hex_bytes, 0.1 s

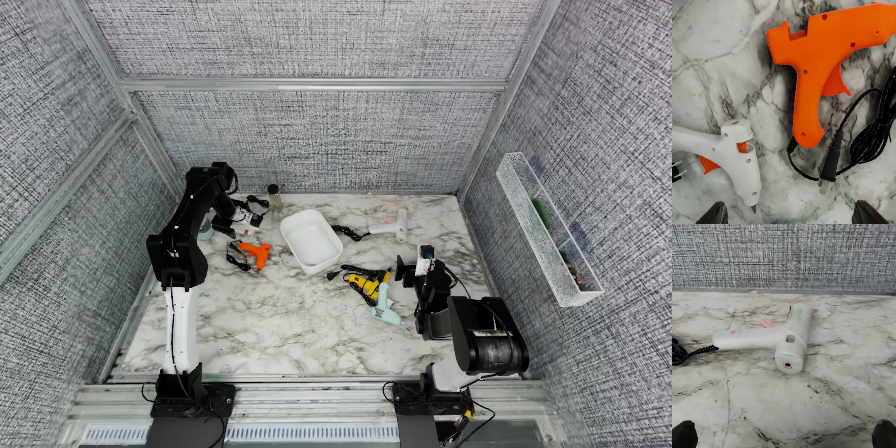R 247 767 493, -5 22 97, 100 1 5, 89. L -326 764 612, 9 99 9, -30 12 -95, 66. Camera 881, 0 77 63, 100 0 0

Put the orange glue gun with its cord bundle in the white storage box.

8008008008008008000007FB8018008018007F640F
